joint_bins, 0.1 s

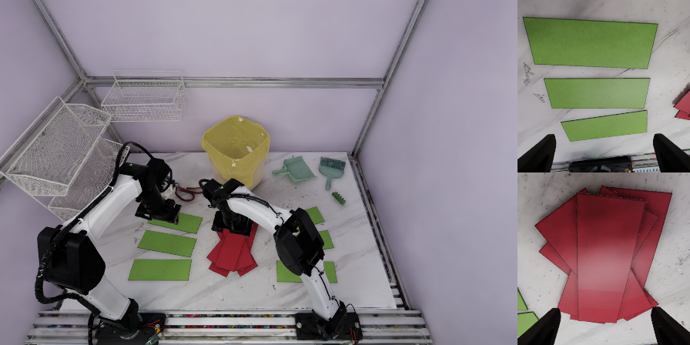R joints 47 122 105 -74 -1 56, 278 -1 87, -1 0 -100, -17 -98 0, 85. L joints -12 97 85 -79 0 -2, 298 239 142, -1 0 -100, -19 -98 0, 85. Camera -109 -81 905, 63 -1 -78, 0 -100 1

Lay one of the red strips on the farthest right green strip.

127 130 125 134 129 133 234 128 128 128 128 128 128 235
